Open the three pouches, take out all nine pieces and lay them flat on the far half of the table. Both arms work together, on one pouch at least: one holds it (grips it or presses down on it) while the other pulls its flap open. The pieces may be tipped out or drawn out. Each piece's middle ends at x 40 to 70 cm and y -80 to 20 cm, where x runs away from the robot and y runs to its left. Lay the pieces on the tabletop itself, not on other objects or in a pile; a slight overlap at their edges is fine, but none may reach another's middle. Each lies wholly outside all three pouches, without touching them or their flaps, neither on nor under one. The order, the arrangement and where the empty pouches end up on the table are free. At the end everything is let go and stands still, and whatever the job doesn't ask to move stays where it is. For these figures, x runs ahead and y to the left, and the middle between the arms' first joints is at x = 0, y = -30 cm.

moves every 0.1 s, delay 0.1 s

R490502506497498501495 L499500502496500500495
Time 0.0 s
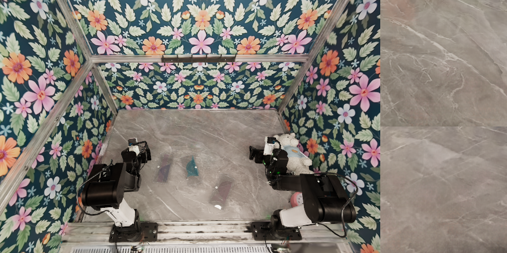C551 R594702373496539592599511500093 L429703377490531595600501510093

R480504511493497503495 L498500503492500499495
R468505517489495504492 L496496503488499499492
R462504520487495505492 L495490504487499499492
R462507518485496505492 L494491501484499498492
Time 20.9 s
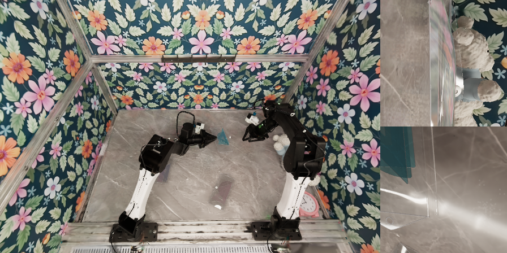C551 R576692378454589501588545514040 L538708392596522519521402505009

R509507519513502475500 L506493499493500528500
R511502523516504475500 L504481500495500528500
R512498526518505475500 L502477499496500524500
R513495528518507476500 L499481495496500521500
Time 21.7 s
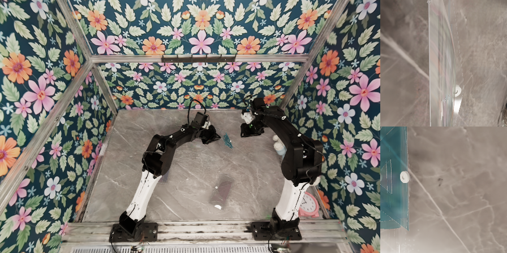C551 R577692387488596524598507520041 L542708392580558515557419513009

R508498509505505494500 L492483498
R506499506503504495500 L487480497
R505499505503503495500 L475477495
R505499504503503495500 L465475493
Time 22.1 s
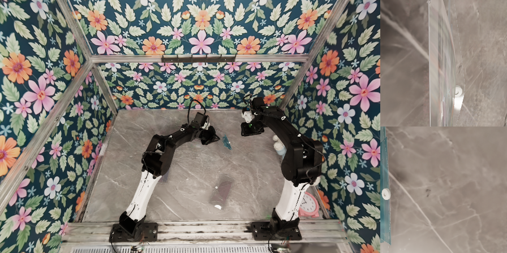C551 R578692388492596527598503519041 L541708391578561513559420514009

R504499504502503496500 L457472492501500497500
R502499502501502498500 L455469491502501495500
R501498502 L461469488502502494500
R500499501 L468474480503504493500
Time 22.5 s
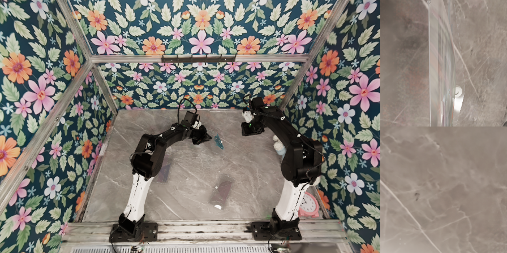C551 R579692389496596529599499516041 L527703389578561515559421516009

L473479471503504493500
R499498501 L474484464502505494500
R499499501 L476486463503505494500
R499499501 L477486465504504494500
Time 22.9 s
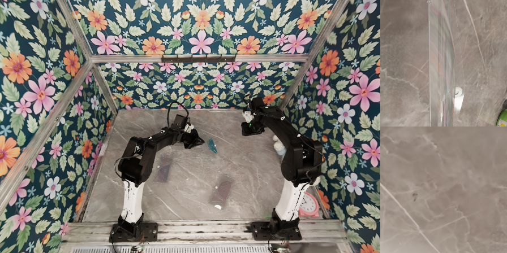C551 R579692389497596529599499516041 L517701380580559514557419515009

L477487464504504494500
L484488474504504495500
L484489475504504495500
L482490472503504495500
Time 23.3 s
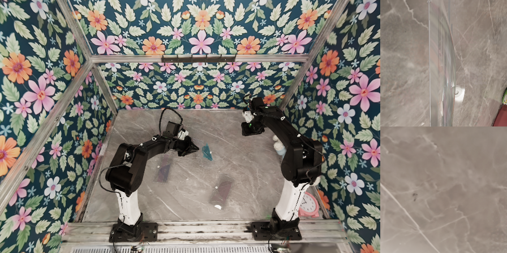C551 R579692389497596529599499516041 L509700369581557513555418513009

L477494463502504495500
L483492471502503495500
L484491472502503495500
L484492473502504495500
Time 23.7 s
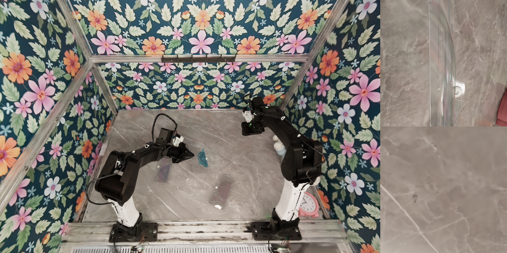C551 R579691389496595529599499516041 L503700359582555512554417512009

L482494470502504495500
L484494473501503496500
L489495477500503496500
L491496481500503497500
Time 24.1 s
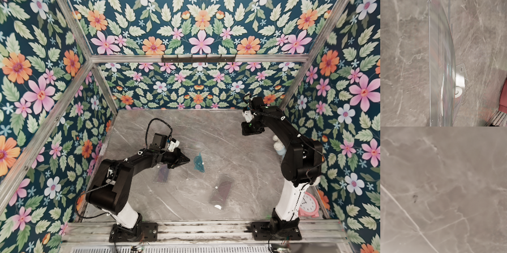C551 R579691389496595530599499516041 L497699352584553512553415509009

L492497482499503497500
L492498483498503497500
L493498484498503497500
L494498484498502497500
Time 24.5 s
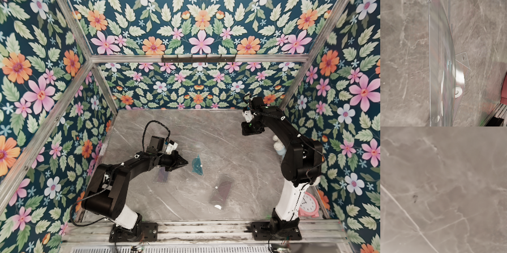C551 R579691389496595530599499516041 L495699349584553512552415507009

L494498484498502497500
L494497484498502497500
L495497487498502497500
L497497489498502498500
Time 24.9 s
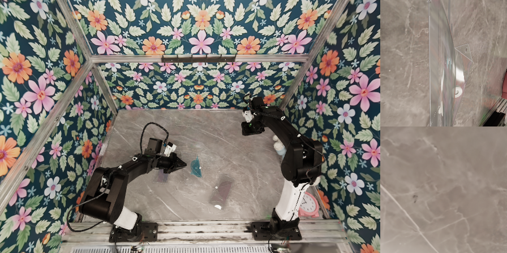C551 R579691389496595530599499516041 L493699346585552512552415507009

L498498490497502498500
L499498491497502498500
L499497492497501498500
L499497493497501497500
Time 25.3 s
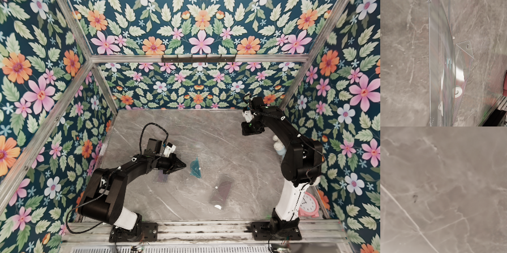C551 R579691389496595529599499516041 L493699345584552511552415506009

L499497493497501497500
L499498494498501498500
L500499495
L500499497
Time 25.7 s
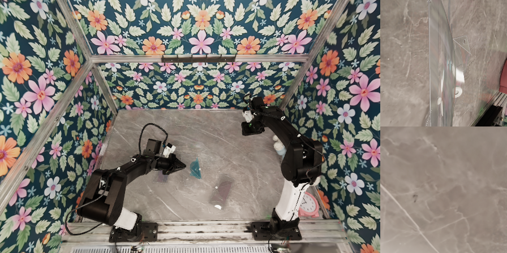C551 R579691389496596529599499516041 L493699344585551510550414507009

hold
hold
hold
hold
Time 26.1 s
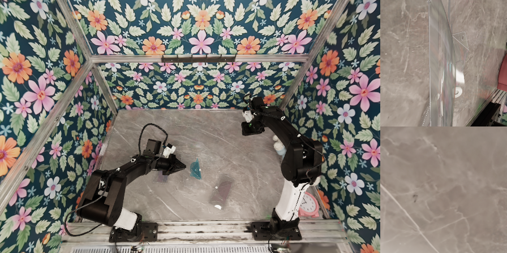C551 R579691389496596529599499516041 L493698343586551509550414508009

hold
R492498496498500500500 L501490501
R484496492496501500500 L502480502500500499500
R472493485492502500500 L514478510501500495500
R466494479489503500500 L527478520502500491500
R470499477487504499500 L532484523502500489500
